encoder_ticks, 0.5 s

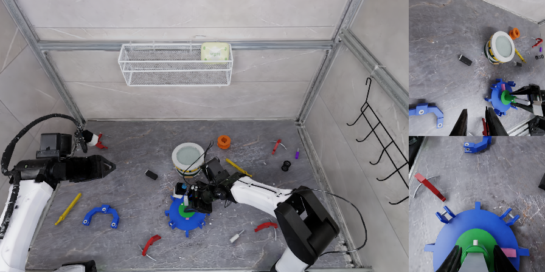R joints 38 94 54 -18 -35 -44, 237 1 90, -2 71 -70, 100 3 0, 38. L joints 4 68 71 -58 27 -7, 297 250 246, 52 -43 -74, -9 -89 45, 20. Camera -120 -51 885, 65 -1 -76, -2 -100 0
2485,3120,2662,1844,1646,1549,38,2092,2826,2851,1389,2358,1967,20

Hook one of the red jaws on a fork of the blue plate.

2430,3055,2679,1724,1623,1495,37,2092,2826,2851,1389,2358,1967,19
